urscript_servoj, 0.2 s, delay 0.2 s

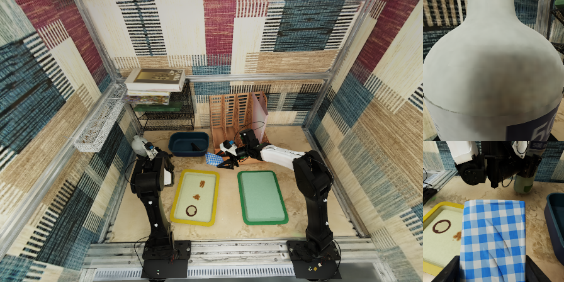R joints 31 119 85 -7 -62 -38, 354 82 159, -16 94 -30, 99 17 0, 59. L joints 6 113 40 74 -49 3, 424 476 144, 58 81 1, 81 -58 -5, 66. Camera -160 91 882, 66 3 -75, 1 -100 -3
servoj([0.5484, 2.0705, 1.4917, -0.1213, -1.0851, -0.6586]) # right
rq_move(90) # right
servoj([0.0983, 1.9654, 0.7013, 1.2954, -0.8469, 0.0598]) # left
rq_move(71) # left

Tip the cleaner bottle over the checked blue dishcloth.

rq_move(203) # right
servoj([-0.0238, 1.6990, 0.5468, 1.2591, -0.8184, 0.1032]) # left
rq_move(183) # left
